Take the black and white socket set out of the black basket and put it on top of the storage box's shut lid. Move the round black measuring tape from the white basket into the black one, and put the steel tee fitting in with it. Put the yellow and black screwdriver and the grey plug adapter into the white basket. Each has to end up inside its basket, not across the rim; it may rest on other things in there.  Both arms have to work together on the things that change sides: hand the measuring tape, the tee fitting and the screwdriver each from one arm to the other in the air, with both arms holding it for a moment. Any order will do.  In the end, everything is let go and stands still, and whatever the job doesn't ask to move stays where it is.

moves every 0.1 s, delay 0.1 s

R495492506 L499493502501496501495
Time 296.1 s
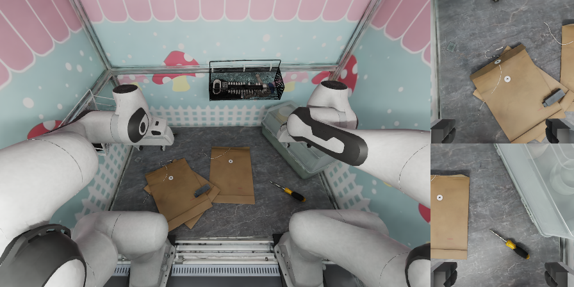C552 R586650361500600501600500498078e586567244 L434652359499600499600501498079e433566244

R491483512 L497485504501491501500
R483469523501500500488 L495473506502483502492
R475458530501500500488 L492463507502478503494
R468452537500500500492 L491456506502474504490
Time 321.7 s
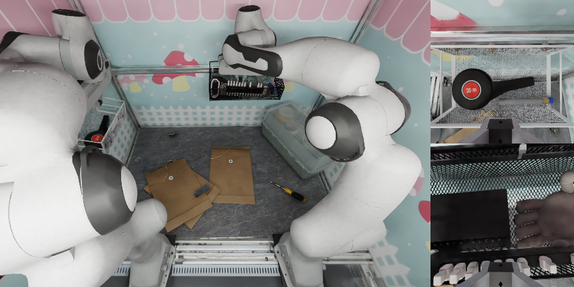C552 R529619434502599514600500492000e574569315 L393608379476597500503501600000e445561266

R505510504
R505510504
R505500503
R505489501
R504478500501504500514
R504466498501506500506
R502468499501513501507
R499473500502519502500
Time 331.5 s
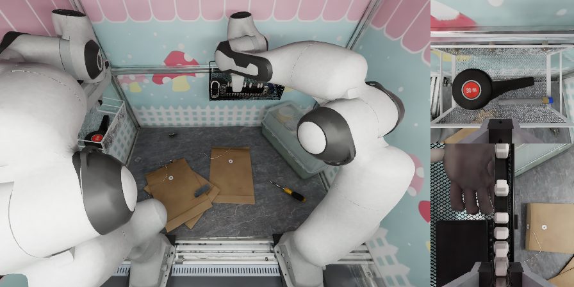C552 R523622431503599513499514401014e570569314 L393608379476597500503501600000e445561266

R498436504
R498428503
R497425502
R503441492500494497490
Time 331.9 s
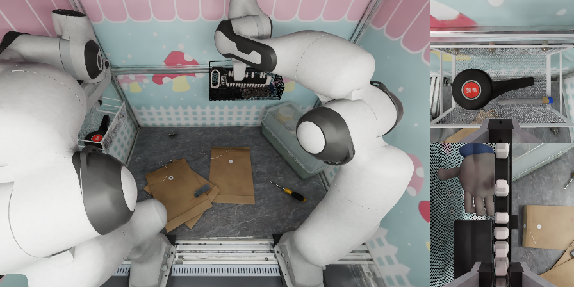C552 R524607430503599512499513401014e569569314 L393608379476597500503501600000e445561266

R509456482498489494490
R508475486498490494490
R514488480498489492490
R520494472498486489490
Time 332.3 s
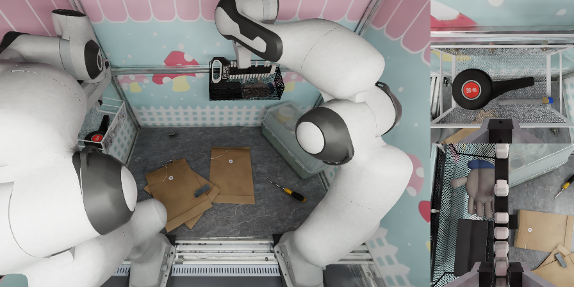C552 R525596425505600508509508401014e569569314 L393608379476597500503501600000e445561266

R521495472499488489490
R527496465499486488490
R531497459499484487490
R529496464500487488490
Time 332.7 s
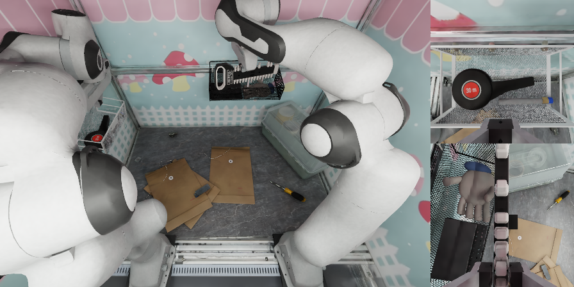C552 R529597419511599503523501403014e571568310 L393608379476597500503501600000e445561266

R533498463499485487490
R538501463498483486490
R532500471500487488490
R537503474500486487490
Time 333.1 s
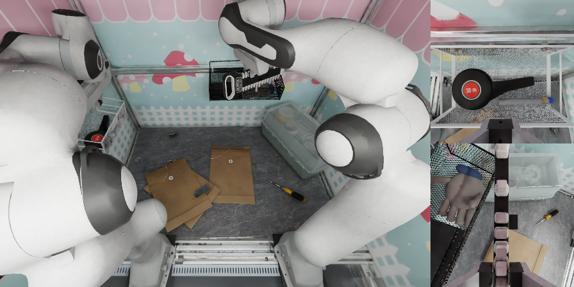C552 R536598410519598500538492408014e574564303 L393608379476597500503501600000e445561266

R542504475499484486490
R538503480500486488490
R543504482499486488490
R549505485499484488490
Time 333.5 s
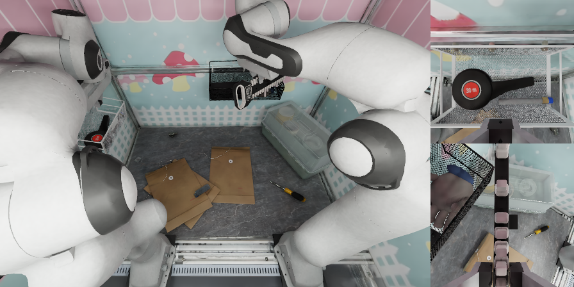C552 R543602404528596498550483415014e577562297 L393608379476597500503501600000e445561266

R546503489500486489490
R550505490500485488490
R551506491500484488490
R546505492501485489490
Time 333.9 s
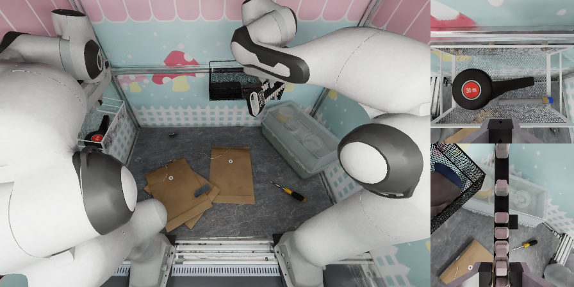C552 R554605401536593496560473425014e579561293 L393608379476597500503501600000e445561266

R548506492501484489490
R551507491500482488490
R546505492501484489490
R548506491500483488490
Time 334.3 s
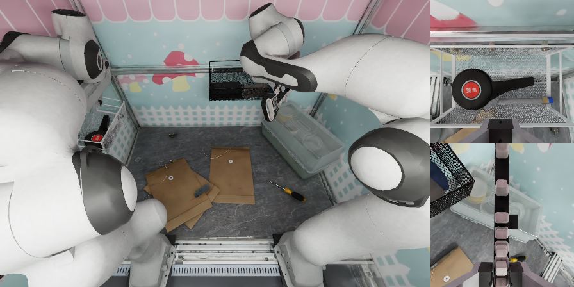C552 R566609400545589497568464436014e582560289 L393608379476597500503501600000e445561266

R550506491500482488490
R545504491501484489490e520498471
R547505490500483489490e521499470
R548506490500481488490
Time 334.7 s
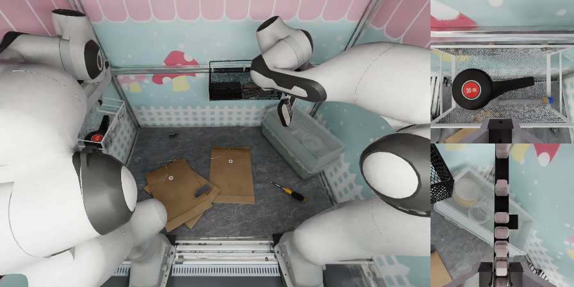C552 R578613399552585499573455449014e585560284 L393608379476597500503501600000e445561266

R541504490500482489490
R541505490500482489490
R543506489499481489490
R539504491500482490490
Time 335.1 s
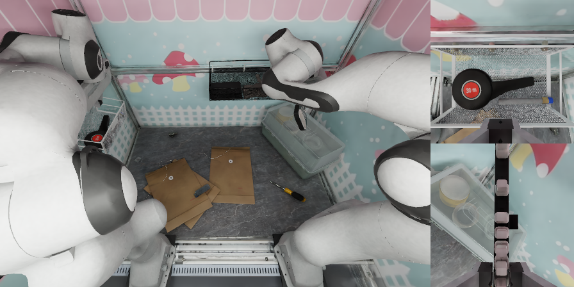C552 R590617397559580503575446463014e589559280 L393608379476597500503501600000e445561266

R541507492499481489490
R543509492499480488490
R536506493500482489490
R535512496499481489490
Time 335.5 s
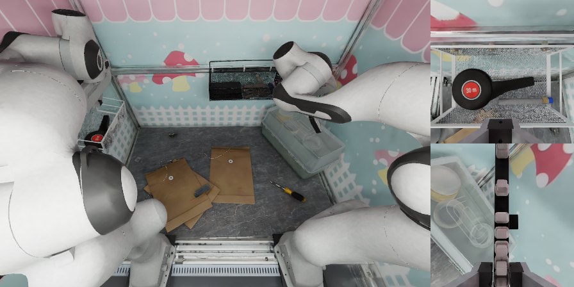C552 R602622396565575508575437478014e592560276 L393608379476597500503501600000e445561266

R534517499498479488490
R526513500499482490490
R523519503498481490490
R521522508498480489490
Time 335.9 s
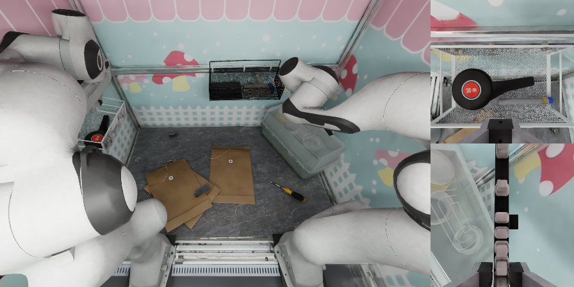C552 R611629396570570515571430493014e593560274 L393608379476597500503501600000e445561266

R516518508499482490490
R515525512498482490490
R513530517497481489490
R510529519497482489490
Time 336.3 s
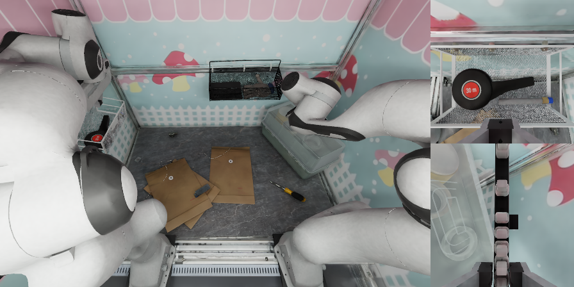C552 R615636397572565523566425507014e594560275 L393608379476597500503501600000e445561266

R509533519497484490490
R507531518497486491490
R506527517498487492490
R505522515499489493490
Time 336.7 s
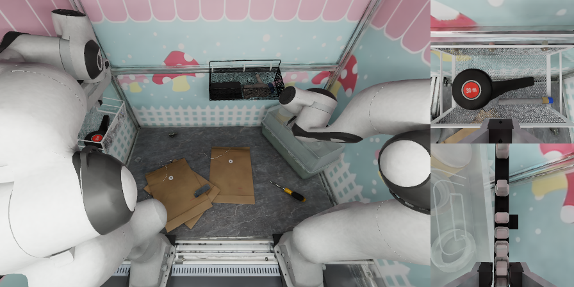C552 R618646401574561529558421520014e592560281 L393608379476597500503501600000e445561266

R503518511501492495490
R502514509503494497490
R500511507504495498490
R500509506504496499490
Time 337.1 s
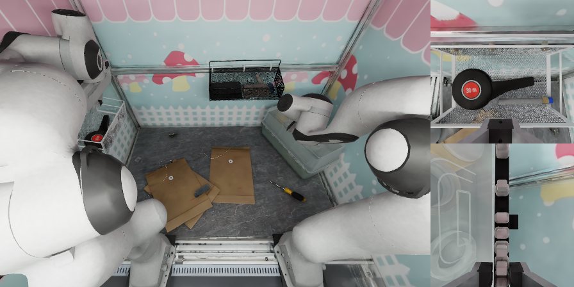C552 R619652403574559531553419526014e590560287 L393608379476597500503501600000e445561266

R500509505504497499490
R500506505504497499490
R500507505504497499490
R500507505505496500490
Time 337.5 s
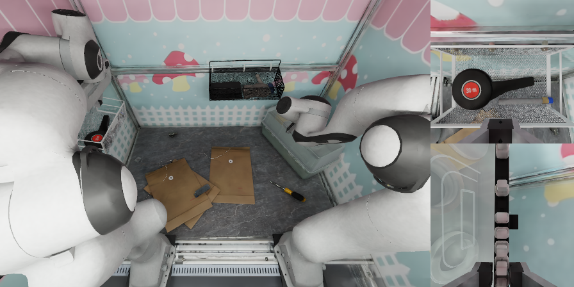C552 R619655403575559531553419526014e590560289 L393608379476597500503501600000e445561266

R500506505505496500490
R500504504504497500490
R500502503504497499490
R499501503504497499490
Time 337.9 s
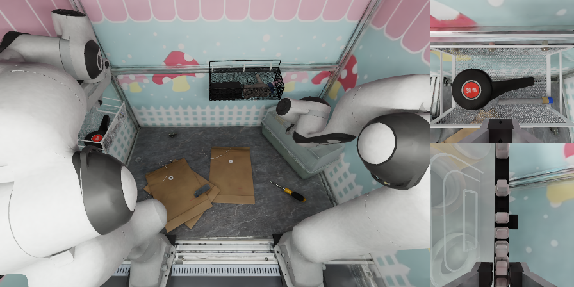C552 R620657404574559532553419526014e589560290 L393608379476597500503501600000e445561266

R499500503504497500490
R499500503504497500490
R499500503504497500490
R499500501502498499490
